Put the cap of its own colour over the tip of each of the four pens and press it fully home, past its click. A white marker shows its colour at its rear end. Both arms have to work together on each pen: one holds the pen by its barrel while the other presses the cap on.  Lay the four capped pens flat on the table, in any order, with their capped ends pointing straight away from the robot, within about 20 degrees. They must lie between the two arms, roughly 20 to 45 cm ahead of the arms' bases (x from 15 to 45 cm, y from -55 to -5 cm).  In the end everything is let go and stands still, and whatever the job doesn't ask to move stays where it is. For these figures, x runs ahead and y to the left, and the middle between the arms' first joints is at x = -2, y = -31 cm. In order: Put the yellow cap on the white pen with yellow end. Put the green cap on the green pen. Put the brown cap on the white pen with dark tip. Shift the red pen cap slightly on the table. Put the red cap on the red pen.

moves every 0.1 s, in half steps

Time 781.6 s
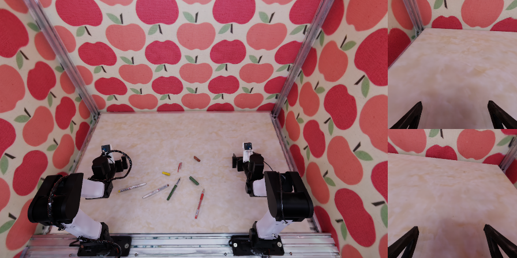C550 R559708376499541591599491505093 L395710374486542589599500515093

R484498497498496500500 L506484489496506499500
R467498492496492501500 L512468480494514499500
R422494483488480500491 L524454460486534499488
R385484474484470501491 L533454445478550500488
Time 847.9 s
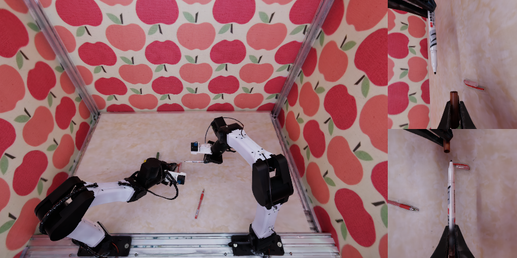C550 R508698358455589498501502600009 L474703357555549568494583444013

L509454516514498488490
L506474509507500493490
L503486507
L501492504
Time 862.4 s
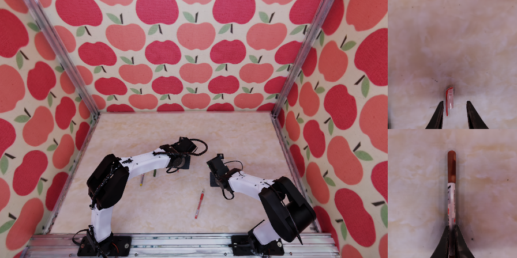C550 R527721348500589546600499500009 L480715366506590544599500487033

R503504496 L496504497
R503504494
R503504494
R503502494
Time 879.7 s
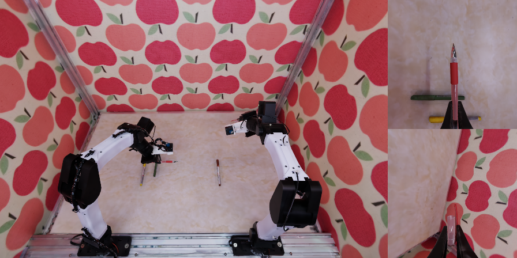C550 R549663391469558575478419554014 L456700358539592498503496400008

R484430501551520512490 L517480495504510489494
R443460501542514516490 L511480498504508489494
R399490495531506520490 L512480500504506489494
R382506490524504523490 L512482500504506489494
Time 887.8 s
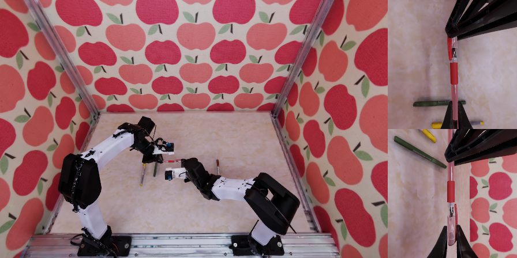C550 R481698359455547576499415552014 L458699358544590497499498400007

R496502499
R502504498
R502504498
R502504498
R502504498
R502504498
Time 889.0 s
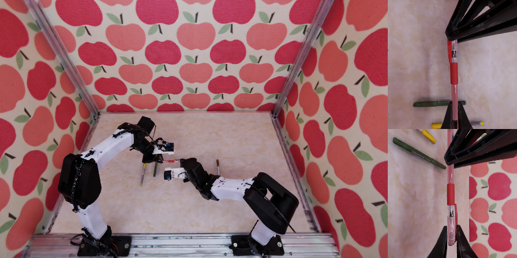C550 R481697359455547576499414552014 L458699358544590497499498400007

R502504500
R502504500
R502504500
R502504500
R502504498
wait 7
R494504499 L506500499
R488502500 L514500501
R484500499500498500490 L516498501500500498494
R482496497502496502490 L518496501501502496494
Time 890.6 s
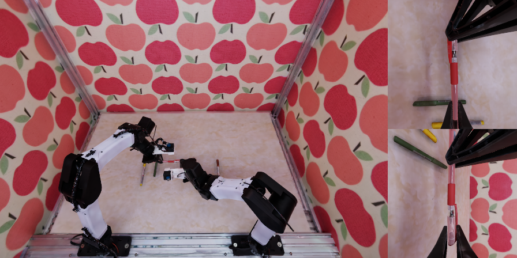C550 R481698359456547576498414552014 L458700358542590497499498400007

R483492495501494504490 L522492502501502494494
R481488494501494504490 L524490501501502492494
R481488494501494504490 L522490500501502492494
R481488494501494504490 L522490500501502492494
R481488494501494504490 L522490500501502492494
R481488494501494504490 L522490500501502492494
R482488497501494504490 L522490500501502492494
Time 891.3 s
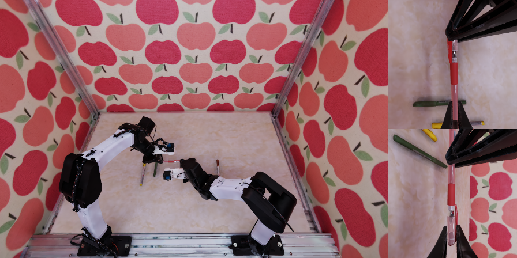C550 R481698359457547577498414552014 L458700358542591497499498400007

R482488497501494504490 L522490500501502492494
R482490497501494504490 L520490500501502492494
R482490497501494504490 L520490502501502492494
R463480491502488511490 L540484502505506487494
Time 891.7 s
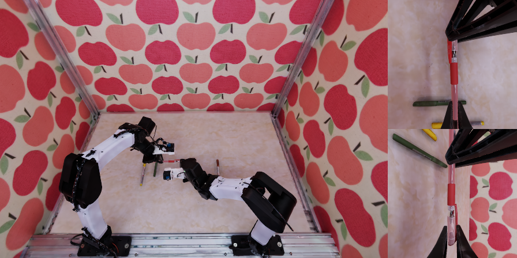C550 R481698359457548577498414552014 L458700358542591498500498400007

R442472483503482515490 L561476499506508481494
R429462476504476519490 L575470500507512473494
R416452470505470525490 L588462498507516465494
R411448463505466527490 L592456497507518461494
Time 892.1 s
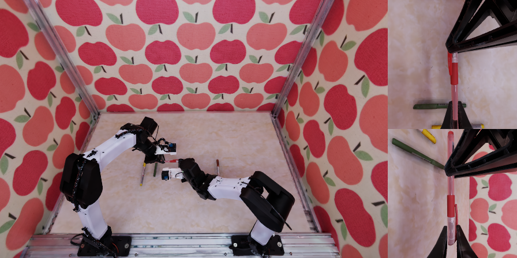C550 R479698359457547577498414551014 L460700358542591498500498400007

R413446463505464529490 L590454499507518461494
R413446463505464529490 L588454498507518461494
R415446463505464527490 L588454498507518461494
R415444463505464527490 L588454498507518461494
R415446463505464529490 L588454498507518461494
R415444463505464529490 L588454498507518461494
R415444463505464529490 L587454500509518461494
R415444463505464529490 L587454500509518461494
R415444463507464530490 L587454500509518461494
R438460474504472523490 L563466500508514469494
R462474485503480517490 L536478501506510477494
R476482489502486513490 L522484500503508484494
R489492494503492507490 L508490500502504490494
R500498498501496504490 L498496500501502494494
R510504502500500500490 L488500500500500500494
R512506502 L486500499
R514506503500502500490 L484502499
R514506503 L484502499
R514506503 L484502499
R514506503 L484502499
R514506503 L484502499
R512506502 L489502496
R512506502 L489500496
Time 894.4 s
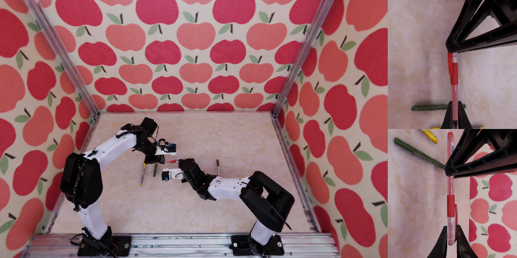C550 R479699359457547577497414551014 L460701358543590497500497400007

R508504500 L488498498
R508502501 L490496498
R508502501 L490496498
R510502502 L492496499
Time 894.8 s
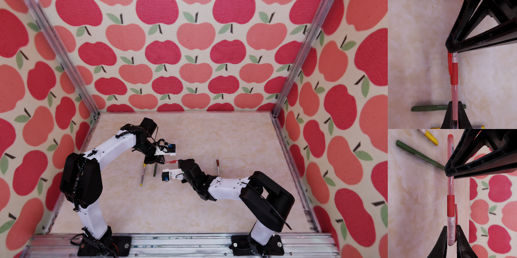C550 R479699358456547576497414551014 L460701358544590497498497400007

R510502502 L492496499
R510504502 L494496499
R510504502 L494498499
R508504501 L494498499
R510504502 L496498499
R510506502
R510506500
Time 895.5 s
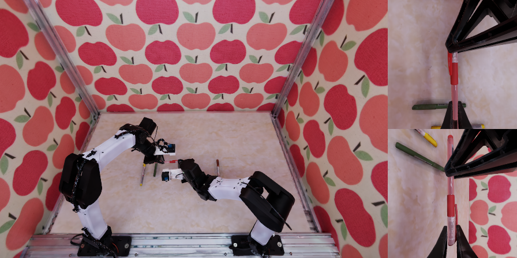C550 R478698358455546576498414551014 L460700358543590498498498400007

R508506500
R508506501
R508508501
R508508501
R508508501
R508506501
R508506501499502496517
R508506501499502496517
R508506501499502496514
R482484499505496505500 L507500503
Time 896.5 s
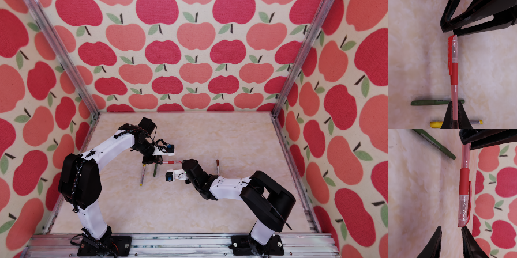C550 R484703359462553576494417555029 L458701357541591497499497400007

R467468500508492512500 L512498502
R469466502510492514500 L512498502
R477462492508494514500 L498498502
R489460482508494512500 L483496503
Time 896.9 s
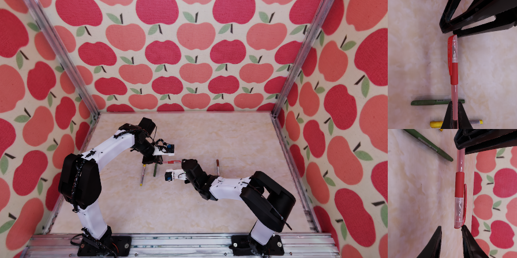C550 R483701358461550577496415553029 L457701358541591498499498400007

R529458463500502508500 L478506496501474496494
R569462450493510507500 L476514487500450498494
R611482454477530506500 L492524480498422498494
R637506465460546505500 L505524493500402498494
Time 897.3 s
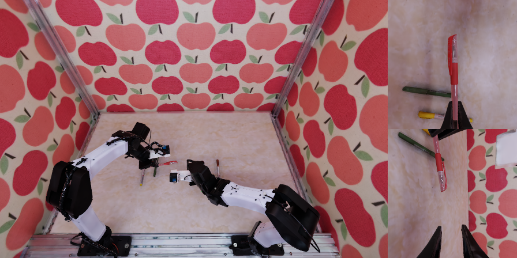C550 R491691352461548578505416554029 L453702354540591507523497403007

R652532474446560506506 L517528505502388498494
R663550476437570508506 L520530510505380497494
R656552473436572516505 L515530515507374497494
R644538470439574523500 L509528518507370497494
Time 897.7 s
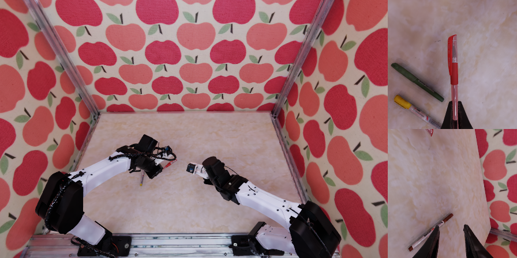C550 R515694351484566574531432567036 L457707350529592525567498426007

R634526471443574532500 L505528517509370498494
R624520467446572539500 L501530515511368498494
R621520464451570546500 L496544509509380498494
R615520461456570551500 L493562505506392499494
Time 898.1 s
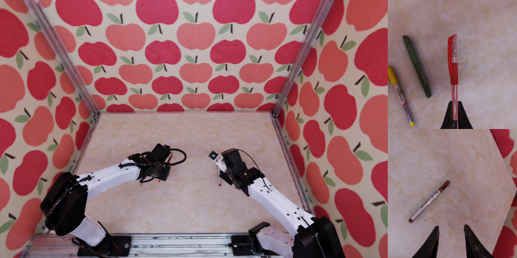C550 R538696350498579561568456559036 L460710350512592538596499472007

R615516463461568554506 L486572508506424501494
R613512464469566557506 L484572507506452503494
R606508469477558557506 L484564509507472503494
R597506472483550556500 L490556508507482503494
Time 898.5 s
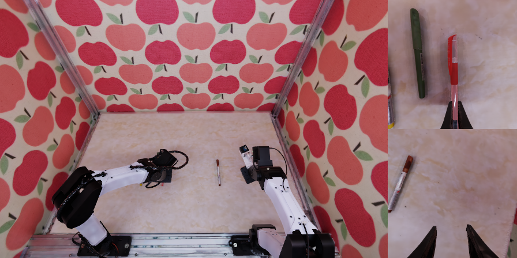C550 R561699346501586550594482528044 L459718350503592540600499495007

R563502479489530545500 L494542509506490503494
R535500486494516533500 L495530507505492505494
R501500494496500524500 L493522505505494505494
R489500496495494515500 L491522502503494507494
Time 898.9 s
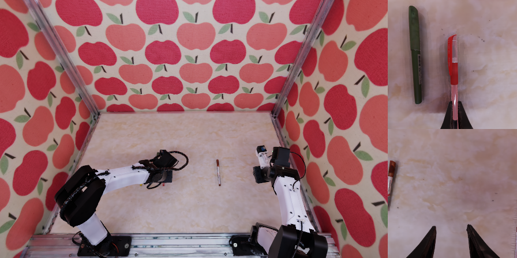C550 R570699344496587549599496515044 L459720351503591542600498497007

R486498497496492509500 L490524500503496507494
R488498498497494507500 L490524498500496508494
R491500496497496507500 L491520496501498506494
R493500497497496506500 L494512499
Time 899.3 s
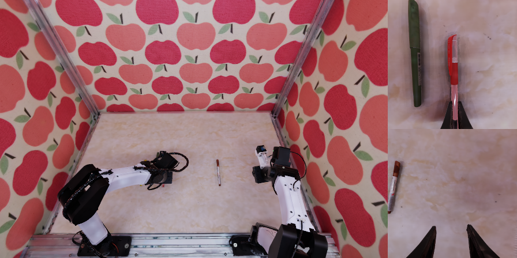C550 R569698344493587549599499516044 L458723351500591542600501498007

R494500497497496506500 L496504499
R496500497
hold
hold
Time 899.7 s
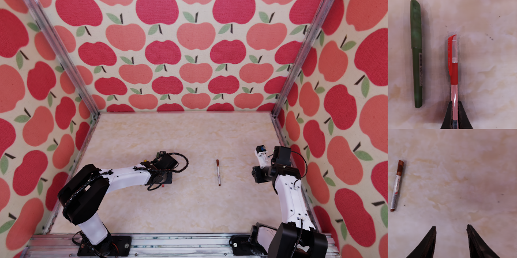C550 R568698344491587548598501518044 L458723351500590543600501499007

hold
hold
hold
L500500500500500500517
L500500500500500500517
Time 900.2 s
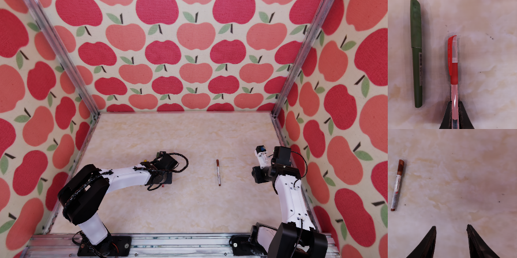C550 R568698344490588547598501518044 L458723351500590543600501499016

L500500500500500500514
hold
hold
hold
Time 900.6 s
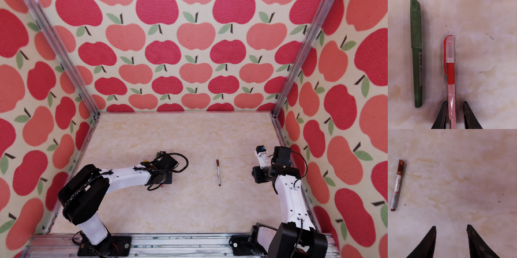C550 R568698344490588547598501518044 L458723351500590543600501498023

L500474500
L500448500
L500426500
L505404505
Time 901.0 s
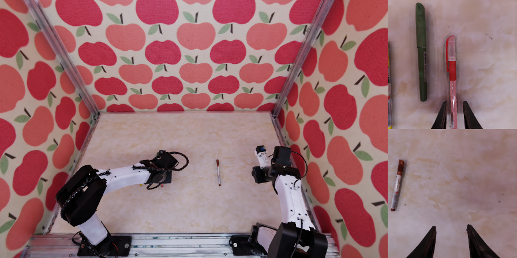C550 R568698344490588547598501518044 L458719351499591542600502498023

L469402500503502496500
L427412490502504500500
L381432481500510502508
L350452477499514504508
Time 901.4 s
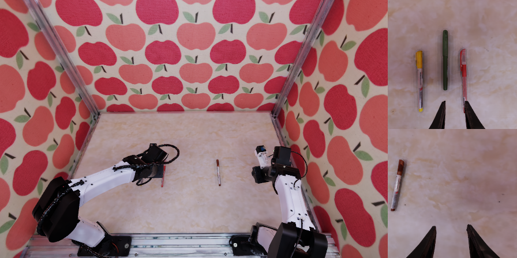C550 R568698344490588547598501518044 L447705351501589546600499500029

L342468472497520504509
L353472472499526504505
L362472474502532502507
L366474475502536500505
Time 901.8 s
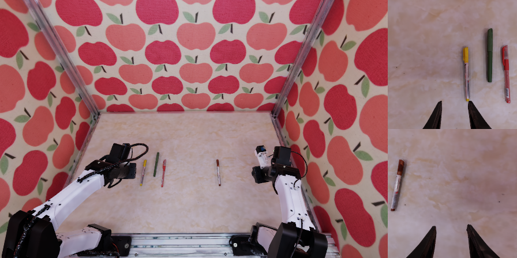C550 R568698344490588547598501518044 L419701348500588547600501499038

L374480476502538500507
L386486476502540498505
L426496480502538498500
L458498486503536496500
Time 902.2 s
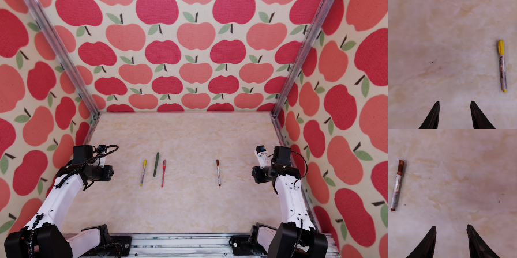C550 R568698344490588547598501518044 L397700345502589546600501494044

L495496495503532496500
L509496498503524494500
L512492500503516494500
L510490502505512495500
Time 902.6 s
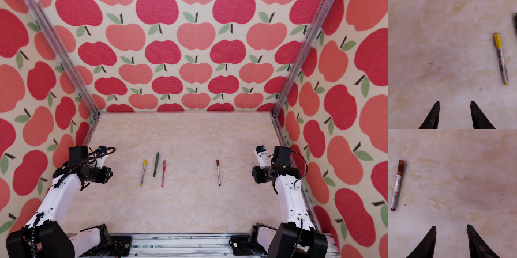C550 R568698344490588547598501518044 L396700344506589546599501484044

L508490501505508495500
L506490503505506495500
L506492501503504496500
L504492501
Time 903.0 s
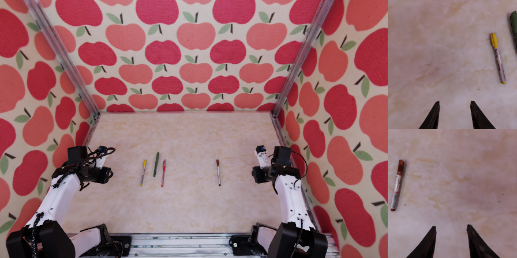C550 R568698344490587547598501518044 L397700344509588546598499482044

L502492502
L499492504
L499492504
L497492504
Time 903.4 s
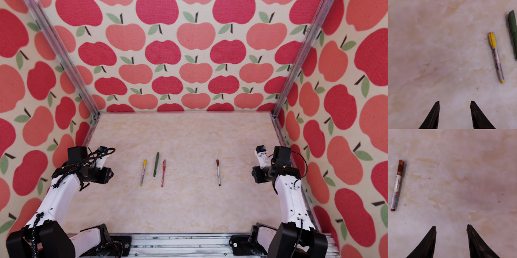C550 R568698344490587548598501518044 L398700344510588546598499481044

L497492504
L497494504
L498498502
hold
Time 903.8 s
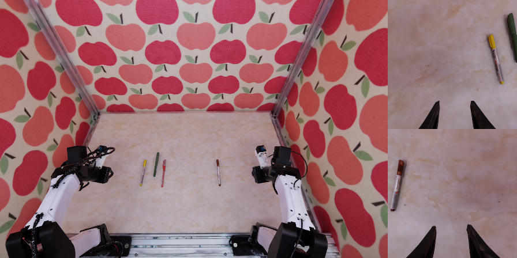C550 R568698344490587548598501518044 L398699344510588547598499481044

hold
hold
hold
hold
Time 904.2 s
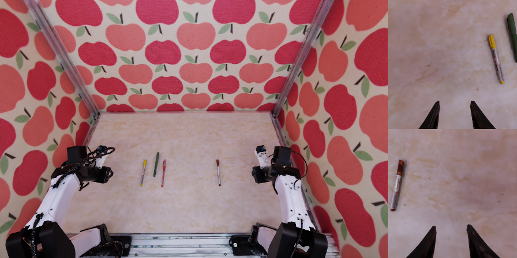C550 R568698344491587548598501518044 L397699344510588547598499481044

hold
hold
hold
hold
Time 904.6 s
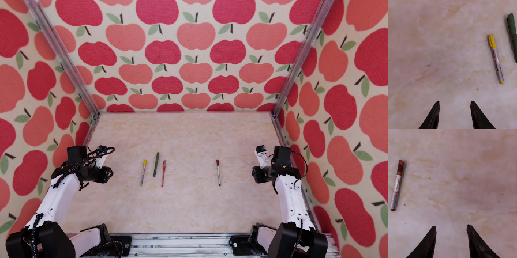C550 R568698344491587548598501518044 L397699344510588547598499481044

hold
hold
hold
hold
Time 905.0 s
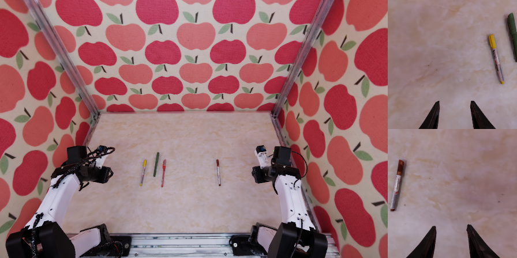C550 R568698344491587548598501518044 L397699344510588547598499481044

done
